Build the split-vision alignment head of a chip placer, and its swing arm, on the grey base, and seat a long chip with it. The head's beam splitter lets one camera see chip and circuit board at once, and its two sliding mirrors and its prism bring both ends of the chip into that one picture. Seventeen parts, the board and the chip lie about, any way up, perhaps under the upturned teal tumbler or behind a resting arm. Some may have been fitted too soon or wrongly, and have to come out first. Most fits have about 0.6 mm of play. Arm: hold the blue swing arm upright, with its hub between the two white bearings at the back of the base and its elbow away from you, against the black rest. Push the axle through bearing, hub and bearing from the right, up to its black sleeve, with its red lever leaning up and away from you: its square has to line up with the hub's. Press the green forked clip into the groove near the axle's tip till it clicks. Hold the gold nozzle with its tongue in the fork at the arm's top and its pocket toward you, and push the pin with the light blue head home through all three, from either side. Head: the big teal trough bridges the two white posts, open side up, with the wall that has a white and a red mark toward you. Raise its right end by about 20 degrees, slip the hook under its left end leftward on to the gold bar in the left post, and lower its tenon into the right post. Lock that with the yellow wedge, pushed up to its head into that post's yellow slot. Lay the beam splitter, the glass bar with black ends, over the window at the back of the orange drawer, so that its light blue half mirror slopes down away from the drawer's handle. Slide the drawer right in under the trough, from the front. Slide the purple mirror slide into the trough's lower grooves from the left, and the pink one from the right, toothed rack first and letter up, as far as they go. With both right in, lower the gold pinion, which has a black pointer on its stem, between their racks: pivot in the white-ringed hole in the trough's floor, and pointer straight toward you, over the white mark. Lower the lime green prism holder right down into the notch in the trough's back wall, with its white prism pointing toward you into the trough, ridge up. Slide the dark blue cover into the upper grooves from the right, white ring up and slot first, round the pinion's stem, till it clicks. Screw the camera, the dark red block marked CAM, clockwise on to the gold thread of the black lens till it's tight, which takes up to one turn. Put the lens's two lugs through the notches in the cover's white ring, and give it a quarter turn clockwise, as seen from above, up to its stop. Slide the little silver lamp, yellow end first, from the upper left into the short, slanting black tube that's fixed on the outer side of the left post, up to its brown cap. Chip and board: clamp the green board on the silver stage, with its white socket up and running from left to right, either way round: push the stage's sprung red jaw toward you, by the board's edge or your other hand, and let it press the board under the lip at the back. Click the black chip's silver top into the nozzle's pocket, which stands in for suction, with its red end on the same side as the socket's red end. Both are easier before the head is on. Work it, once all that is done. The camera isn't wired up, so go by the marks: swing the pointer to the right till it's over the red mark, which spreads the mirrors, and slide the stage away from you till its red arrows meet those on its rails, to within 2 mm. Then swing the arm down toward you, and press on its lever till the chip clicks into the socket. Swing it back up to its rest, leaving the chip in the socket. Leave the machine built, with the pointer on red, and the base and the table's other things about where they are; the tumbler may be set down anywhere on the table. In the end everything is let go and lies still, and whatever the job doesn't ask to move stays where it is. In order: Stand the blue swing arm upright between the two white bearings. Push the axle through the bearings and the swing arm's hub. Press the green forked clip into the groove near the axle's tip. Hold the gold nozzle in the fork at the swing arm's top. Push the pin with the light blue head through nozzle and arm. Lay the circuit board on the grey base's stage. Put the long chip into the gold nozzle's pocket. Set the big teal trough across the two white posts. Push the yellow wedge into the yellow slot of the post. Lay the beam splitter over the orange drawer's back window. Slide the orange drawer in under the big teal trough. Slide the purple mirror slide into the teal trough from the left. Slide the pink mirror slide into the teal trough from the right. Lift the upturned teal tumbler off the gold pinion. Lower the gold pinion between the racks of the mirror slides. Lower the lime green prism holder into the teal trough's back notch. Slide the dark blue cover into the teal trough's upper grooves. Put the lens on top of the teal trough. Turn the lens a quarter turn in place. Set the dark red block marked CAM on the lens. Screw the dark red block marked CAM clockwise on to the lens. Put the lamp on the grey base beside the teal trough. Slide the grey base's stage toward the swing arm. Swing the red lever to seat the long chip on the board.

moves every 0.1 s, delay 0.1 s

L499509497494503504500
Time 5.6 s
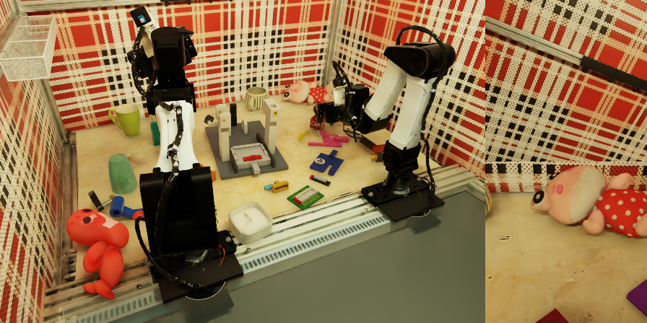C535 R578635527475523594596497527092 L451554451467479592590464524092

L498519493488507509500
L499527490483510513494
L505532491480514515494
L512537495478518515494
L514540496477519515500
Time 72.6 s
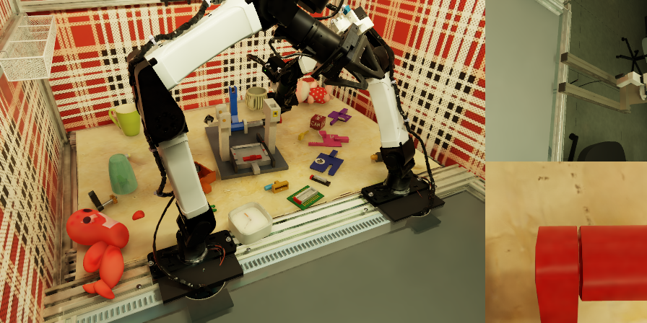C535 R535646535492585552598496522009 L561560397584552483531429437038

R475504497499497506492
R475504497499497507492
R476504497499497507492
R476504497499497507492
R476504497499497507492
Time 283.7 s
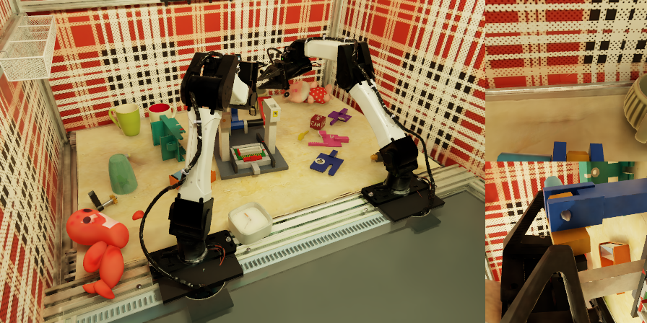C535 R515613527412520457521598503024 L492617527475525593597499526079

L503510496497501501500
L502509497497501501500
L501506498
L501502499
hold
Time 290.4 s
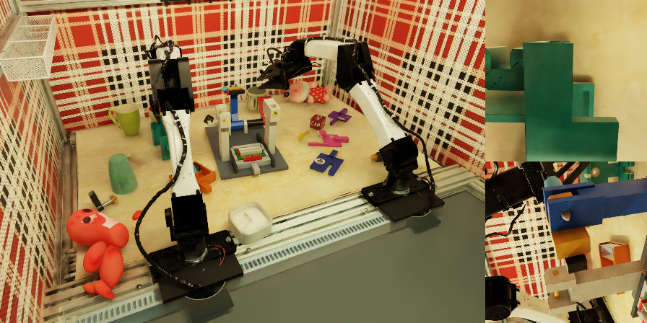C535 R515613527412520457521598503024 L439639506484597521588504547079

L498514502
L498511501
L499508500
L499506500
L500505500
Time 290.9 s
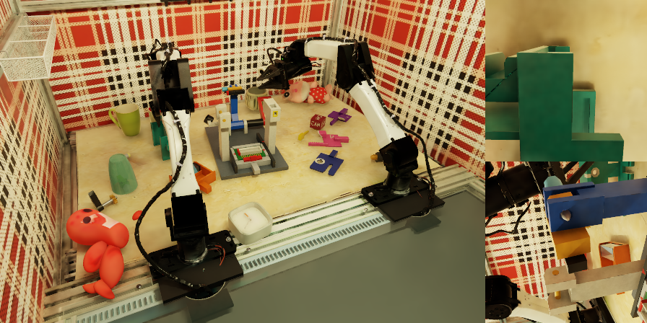C535 R515613527412520457521598503024 L438641506484597521588504547079

L500505500
L500504499
L500503500
hold
hold
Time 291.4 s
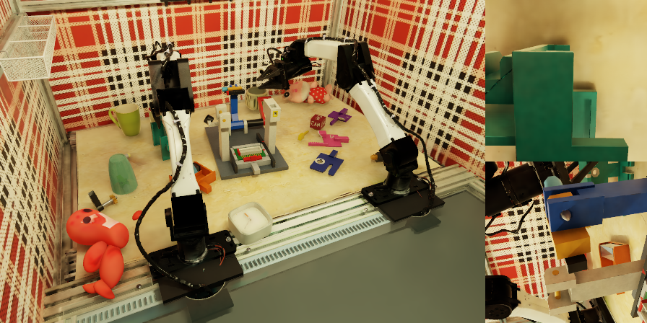C535 R515613527412520457521598503024 L438643506484597520588505547079

hold
hold
hold
L500499500500499500460
L500499500500499500460
L500499500500500500460
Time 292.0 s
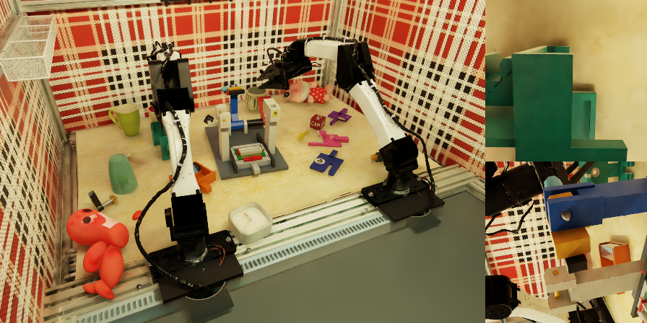C535 R515613527412520457521598503024 L438643506484597521588504547053

L500499500500500501460
L500499500500500501460
L500499500500500500460
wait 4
R514483500507502500500 L503484499501499501490
R527467500515504501500 L506469499
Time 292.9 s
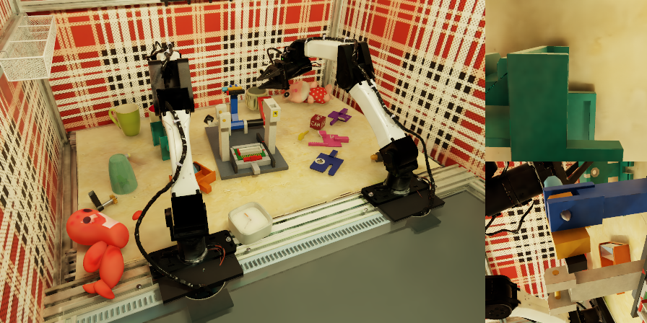C535 R516613527412520457521598503024 L438642506484597520588504547044

R538450494522505501500 L511448497507497502490
R543434489528506502500 L515432495513495504490
R535435473531505502500 L522423489516494504490
R519459475523503501500 L518431491515495503490
R512471470522503500500 L516423493518494503490
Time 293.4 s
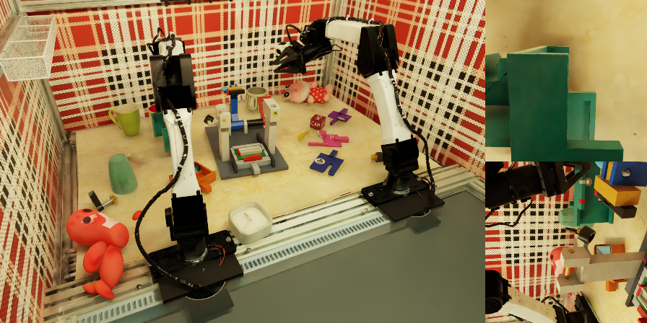C535 R530593520409528470521595525024 L444626504482594528587502550044

R504482473521503500500 L513433493516494502490
R503486467519504499500 L513438491515494501490
R501477467522505500500 L513437490516494501490
R500478481519504501500 L512445493514495501490
R499479482518505501500 L512442493515495501490
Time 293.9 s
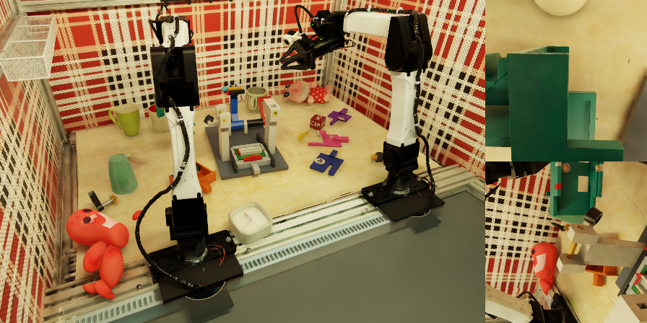C535 R532588506409534476523589541024 L447611503480590538584495555044

R499484482517506501500 L512440492516495500490
R500487472517506500500 L513434492518495499490
R500483479516505501500 L511439493517496500490
R500479481517506502500 L512434492518496499490
R500481480517507502500 L512433491518495498490
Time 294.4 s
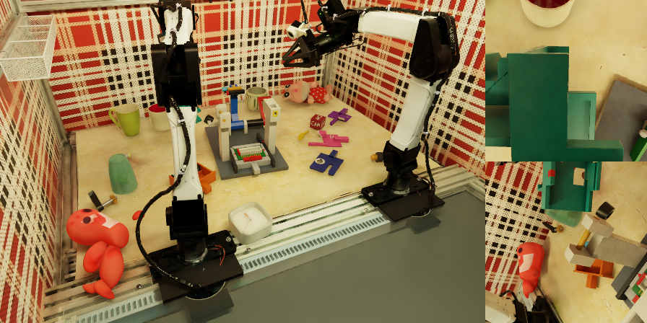C535 R532582494408537485524580555024 L452599501480586546581488558044

R501484473518507501500 L514431490519495497490
R501483481515506501500 L512441491517496498490
R501480483516507502500 L515442488517497497490
R501483482516508502500 L518441486517496495490
R501484474517508501500 L521434485519496494490
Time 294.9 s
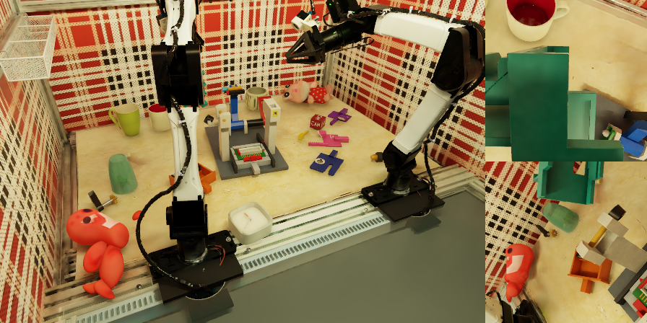C535 R533577482408539493525570567024 L456585500481581556577477559044

R502484483515508502500 L518441487517497495490
R502483485516509503500 L523448483517497494490
R502488484516510503500 L528455479516497493490
R502489475517510502500 L535454476518496492490
R502486485514509503500 L526454484518497494490
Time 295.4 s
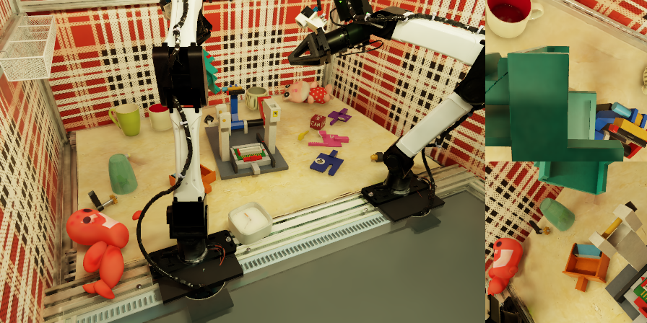C535 R533574466409541501526556579024 L467573494486576564573465558044

R504494492515511505500 L525459486520496493490
R505508496516513504500 L528467486520495492490
R506517487517512504500 L534472483520494490490
R504504494515510505500 L529466488521496491490
R501490509511511508500 L527465490523495490490
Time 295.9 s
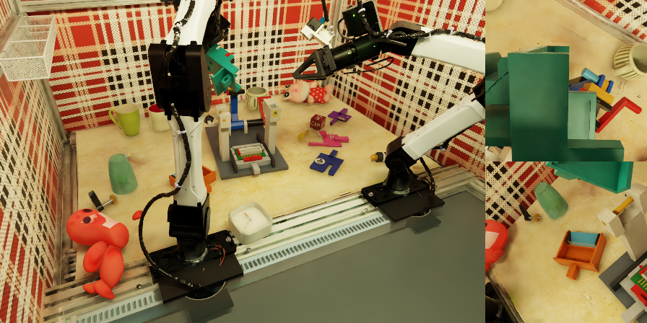C535 R535580454410542507527544586024 L479571486490572569569455556044

R498483519507511508500 L527470489523494488490
R497486516505508507500 L532477485522494487490
R498488511504506506500 L527474489521496488490
R498488510504505506500 L525474491522495487490
R498489508503504505500 L525478491522494485490
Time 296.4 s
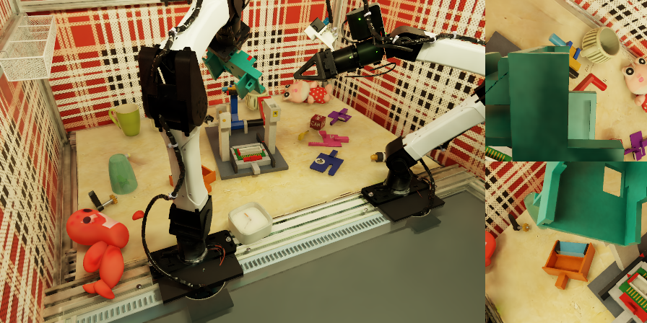C535 R535579456409539516531539586024 L491572480496564577563442552044

R499491505502503504500 L530485486522493484490
R500494502501502502500 L525480490520495485490
R500497501 L521480492521494483490
L521483492521494481490
L524490488520494481490
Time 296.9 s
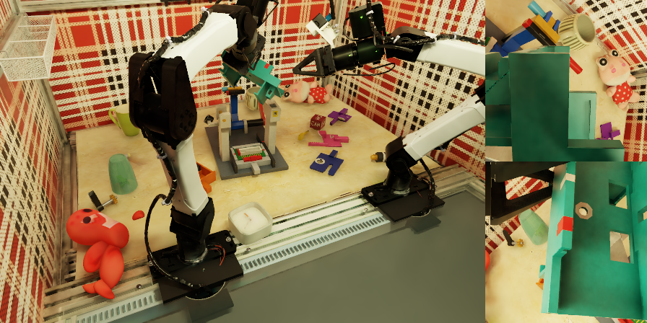C535 R535577458408535520534538586024 L502577474501556583554430547044

R500500498 L522485491519496483490
L517480495519495482490
L513478497518495483490
L511479495517495484490
L511478495515497485490
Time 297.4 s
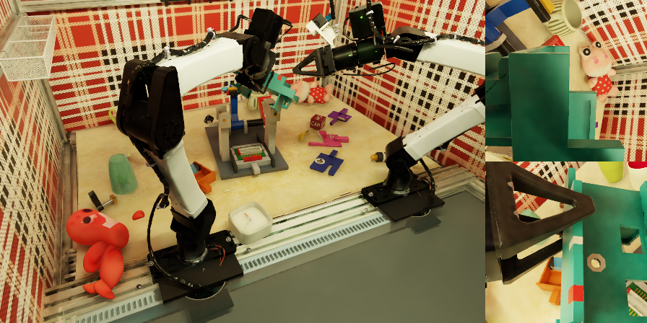C535 R535577458408535520534538586024 L512585470505548587543420542044

L508477496514497486490
L505476497513497487490
L505477496513497488490
L505478496512498488490
L505479495512498489490
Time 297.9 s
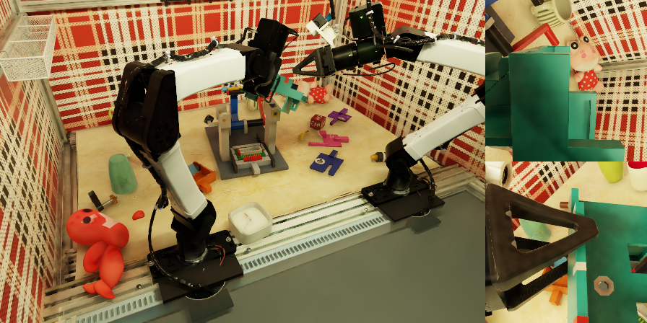C535 R535577458409535520534538586024 L515587468508544589537416539044

L504478496511498489490
L502476496511498490490
L500475498510498491490
L499474498510498492490
L498475498509498492490
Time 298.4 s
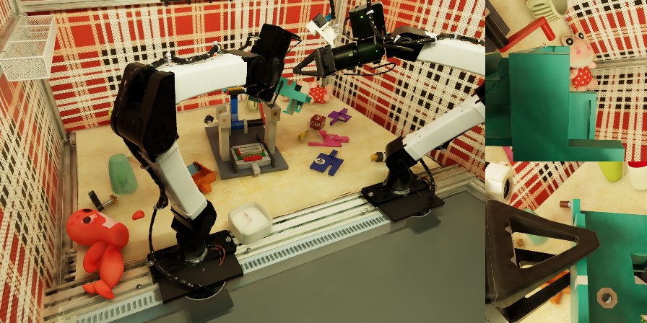C535 R535577458409535520534538586024 L517587468509542590534414537044

L498476498509498492490
L498476498509499493490
L499478498508499494490
L500485499506499495490
L501493501503500498490
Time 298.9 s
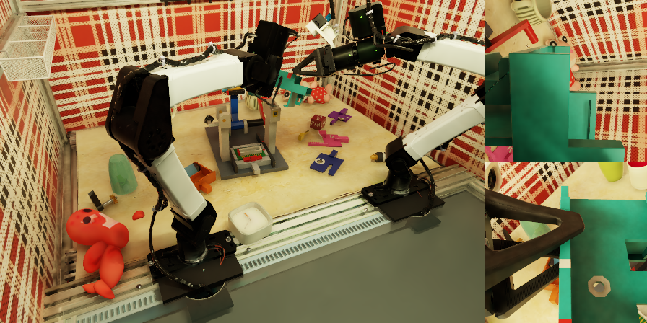C535 R535577458409535520534538586024 L516581467510535593528409531044

hold
L501502501
L501503501
L501503500
L501503500
L501503500
L500503500
L501503500
L501503500
L501502500
L501503500
R497498500 L501502500
R493496500502500499500 L501502500
R488499501 L501502500
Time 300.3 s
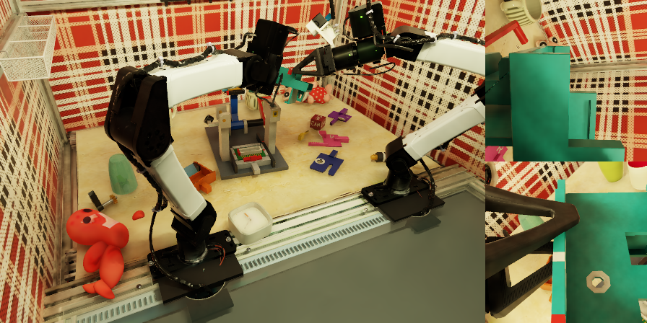C535 R535576458408535520534538586024 L516581467510534594527409530044

R485502502
R483507504
R482505505
R487501504502500503500
R488499503502500503500
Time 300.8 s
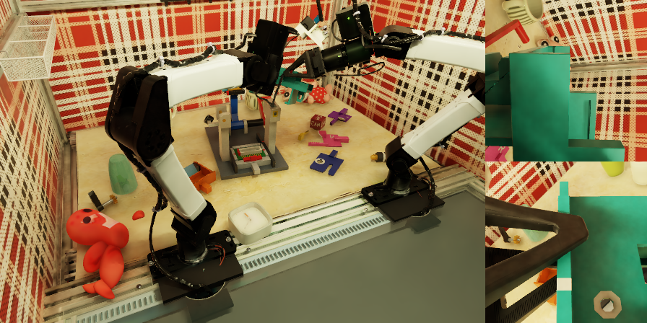C535 R529579459410538520534537586024 L516581467510534593528409530044

R488501503502500503500
R487504503
R489504502
R490504502
R490505502
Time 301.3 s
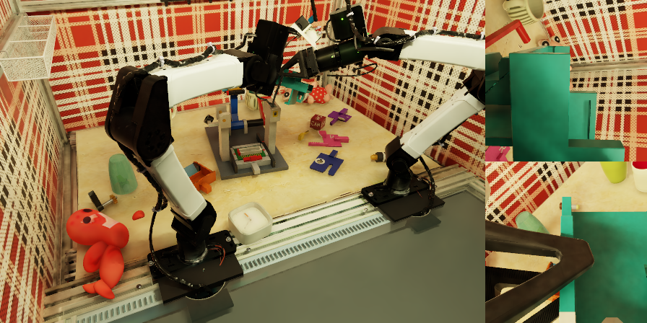C535 R525579460409536520534537586024 L516581467510534593528409531044

R489506502
R490506502
R493505501
R495504500
R497503500
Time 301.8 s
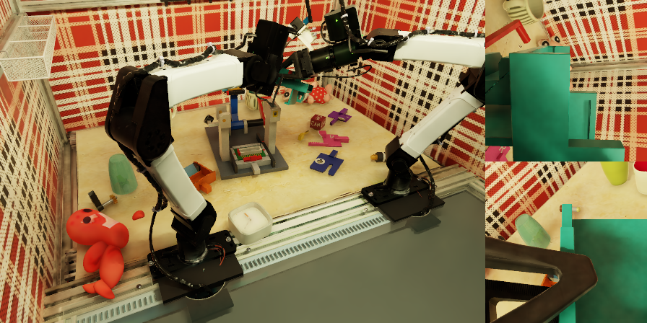C535 R523580461409536520534537586024 L516581467510534593528409531044

R498504500
R498504500
R498505500
R498505500
R499505500
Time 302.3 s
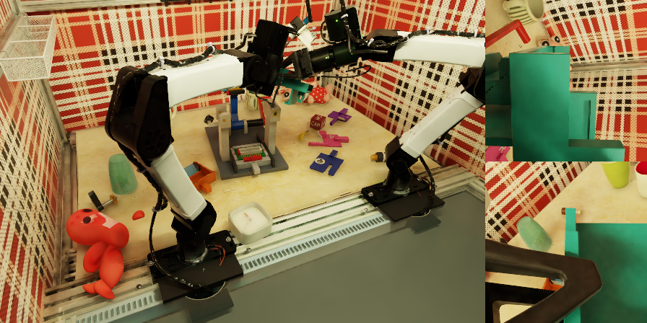C535 R522580461408535520533537587024 L516581467510534593528409531044

R499503501
hold
R500501500500500500476
R500501500500500499476
R500501499500500500491
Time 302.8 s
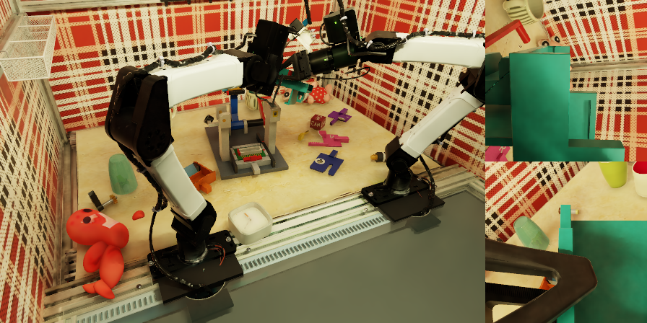C535 R522581461409535521534537586008 L516581467510534593528409531044

R500500498500499500494
R500500498500499500494
R500500498500499500494
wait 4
L500500501500500499514
L500500501500500499511
L500500500500500499510
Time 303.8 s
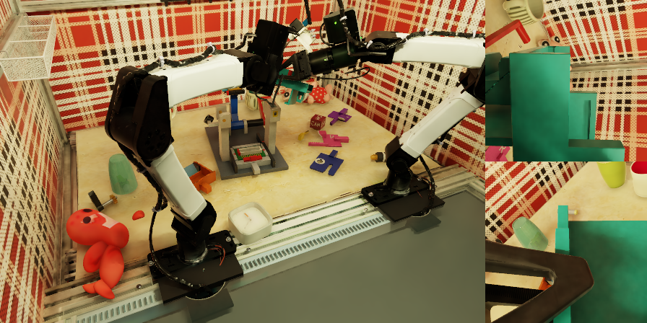C535 R522581461409536521534537586007 L516581467510534593528409530049

R500497501
R500497501
R500497501
R500497501
R500497501
R500497501
R500497501
R500497501
R500497501
R500497501
R500497501
R500497501
R500497500
R500497500
R500497500
R500497500
R500497500 L498498493
R500498500 L498495485
L496491472
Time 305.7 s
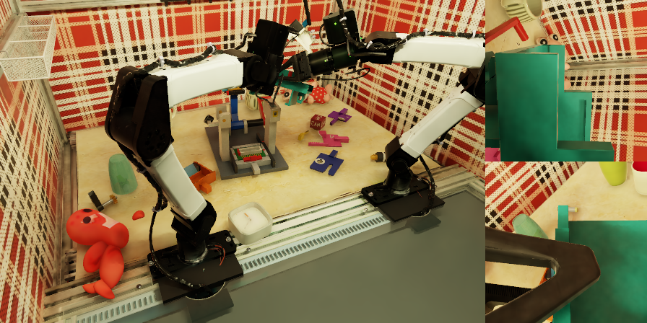C535 R522581461409536521534537587007 L517581466511534593527409530054

L493488463
R499500503502496497494 L478500473501497498500
R498502507504492494494 L464514488502495496500
R497503509506490492494 L459527499501494495500
R497506507508487490494 L469533504502497492500
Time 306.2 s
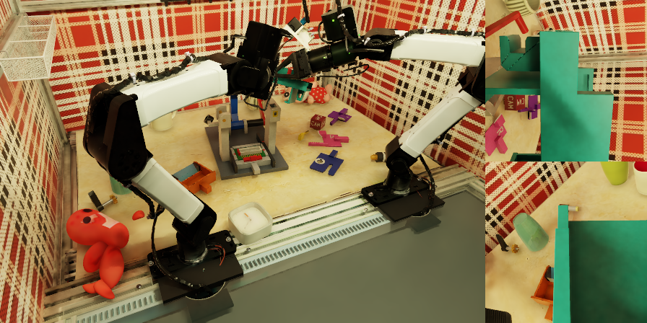C535 R521580464409538519533535588007 L509582456511532594522407529054

R498509503508484488494 L480531506504501489500
R499510501508484489494 L486528506505503489500
R499510501508484488494 L488526506506503488500
R500512500508483488494 L490525507507504486500
R499511501508484488494 L491524507507503487500
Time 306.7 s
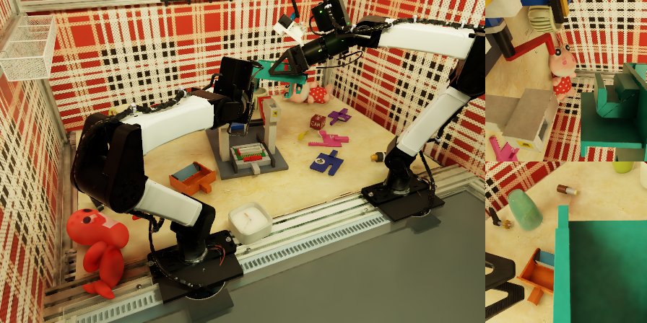C535 R520580467412547510524525594007 L500596458513531594513405529054

R501512502508484488494 L491524507508503486500
R501513501508483487494 L492522507509504486500
R502512501507484488494 L491520506509503487500
R502514501507482487494 L496506505508503490500
R502516502508480485494 L503492504508504493500
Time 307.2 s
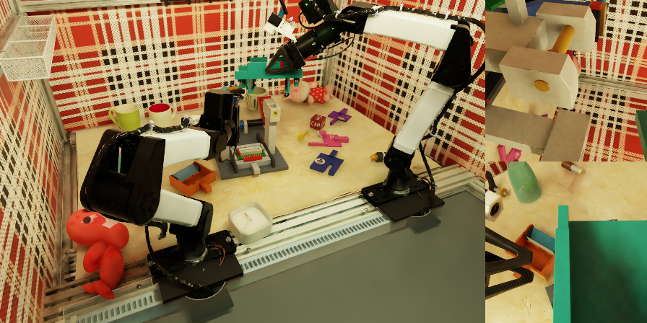C535 R518581471418558500510513599007 L492613459516527595499404527054

R501517503508478483494 L505486504507503495500
R502520502509477482494 L503492503505502497500
R505523499508477481494 L501496502503500498500
R507525497508477481494
R506528495505481484494
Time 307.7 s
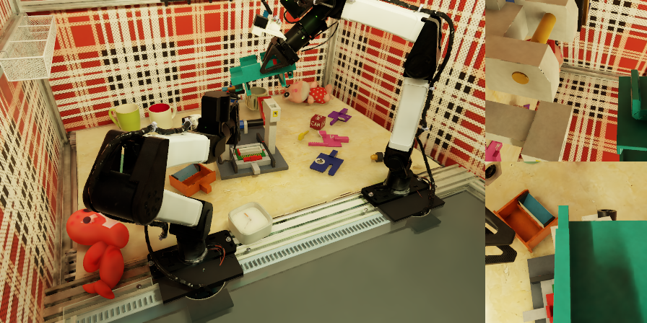C535 R514584475430571492488500599007 L494609460520520596495402521054

R506531493502486487494
R506531492500490489494
R503527493500493492494 L499501500
R503523495499495493494
R503524494499496493494
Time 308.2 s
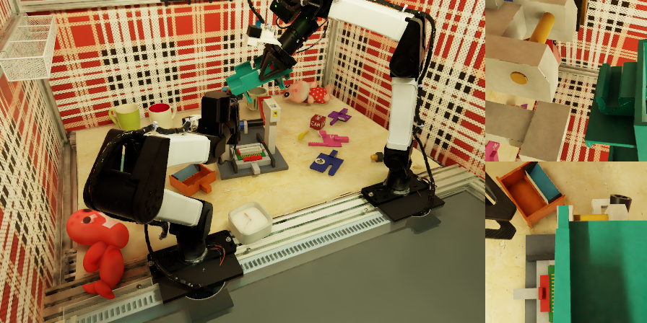C535 R513588476436576488478497597007 L494609460520519596495402521054

R502524494498497494494
R501525493498497494494
R500524494498498495494
R499522494499498496494
R499520495499498496494
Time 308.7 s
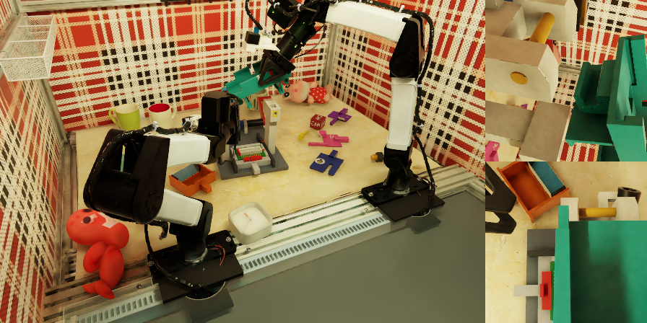C535 R513592475438578487476498597007 L494609460520519596495402521054

R501516495498498496494
R502513496498499497494
R503513495498499497494
R503513495498499496494
R504512495498499496494
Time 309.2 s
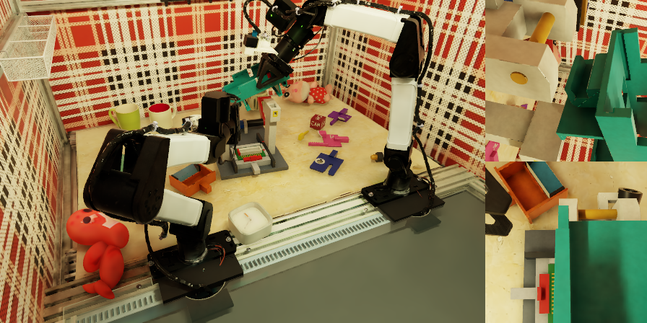C535 R512594475438578487476497597007 L494609460520519596495402521054

R504509495498499497494
R504508496498499497494
R503505497
R502501498
R502501498
